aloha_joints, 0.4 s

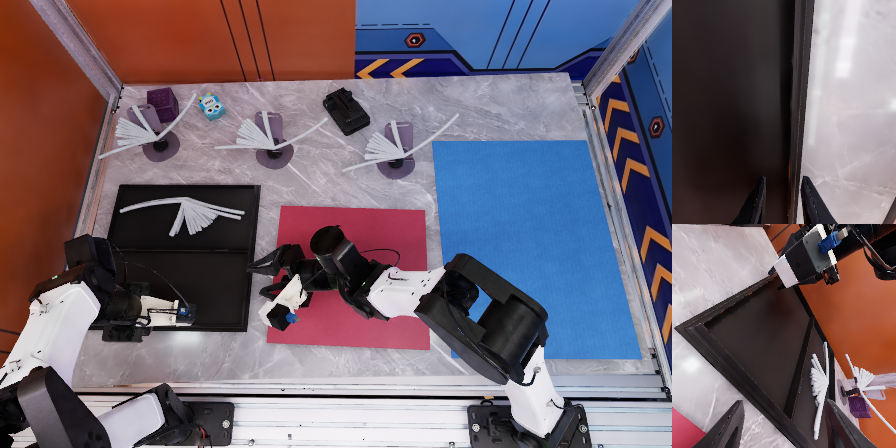R joints 52 125 60 41 -34 -72, 247 167 71, 1 95 -32, 52 27 81, 58. L joints 25 77 38 -50 -1 114, 176 382 33, 1 0 -100, -100 0 -1, 26. Camera 18 4 863, 40 3 -92, 1 -100 -2
[0.431, 1.351, 0.662, -0.872, -0.012, 1.990, 0.28, 0.904, 2.174, 1.054, 0.710, -0.598, -1.257, 0.62]

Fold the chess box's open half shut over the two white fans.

[0.433, 1.380, 0.638, -0.839, -0.015, 1.995, 0.28, 0.904, 2.174, 1.054, 0.706, -0.598, -1.257, 0.62]
